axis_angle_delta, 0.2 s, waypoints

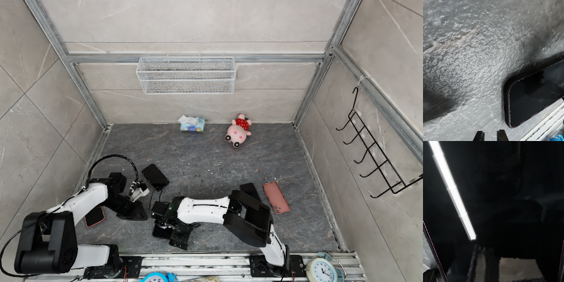R 116 43 15, -1 -2 -100, 96 -28 -1, 88. L 169 220 48, -13 -51 -85, -22 -82 53, 12. Camera -117 -57 888, 64 -1 -77, -1 -100 0

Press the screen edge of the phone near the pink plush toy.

right position: 0.0 0.0 0.2; rotation: 0.82 -0.54 -0.19 0.5; gripper: 8.8
left position: -0.4 -0.3 -0.5; rotation: -0.82 0.06 -0.58 2.1; gripper: 1.1
